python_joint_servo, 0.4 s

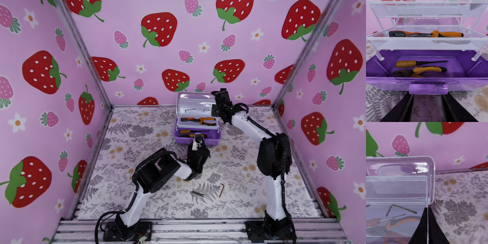R joints 22 123 108 -28 18 18, 565 -137 167, 76 -4 -65, -8 -100 -2, 3. L joints -50 125 60 41 -43 -16, 416 -11 51, 95 -7 -30, -8 -100 0, 45. Camera -117 65 880, 64 0 -77, -1 -100 -1
right.servo_j([0.391, 2.149, 1.877, -0.483, 0.322, 0.322])
right.gripper.move(0.003)
left.servo_j([-0.865, 2.183, 1.053, 0.724, -0.750, -0.281])
left.gripper.move(0.045)

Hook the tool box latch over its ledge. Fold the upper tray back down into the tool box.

right.servo_j([0.442, 2.006, 1.636, -0.426, 0.364, 0.355])
right.gripper.move(0.000)
left.gripper.move(0.032)
